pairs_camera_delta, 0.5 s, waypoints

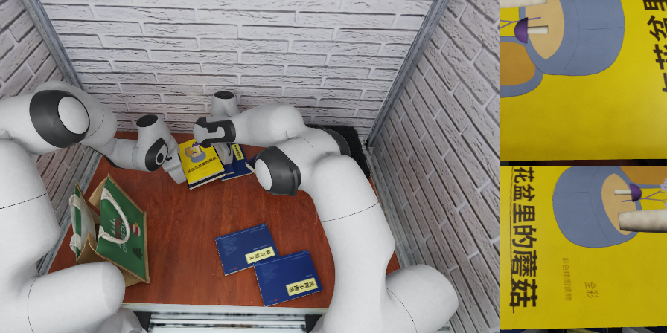R -130 -51 1145, -16 68 72, -41 -71 57, 26. L -280 10 1116, 16 55 82, 40 72 -57, 76. Camera 891, 3 -63 -78

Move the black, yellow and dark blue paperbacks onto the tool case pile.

R: position x=-29 y=-1 z=-23 rotation rx=-1.2 ry=-2.4 rz=+1.3 grip=+1 | L: position x=+25 y=-20 z=-16 rotation rx=+1.9 ry=+4.1 rz=-3.2 grip=+2
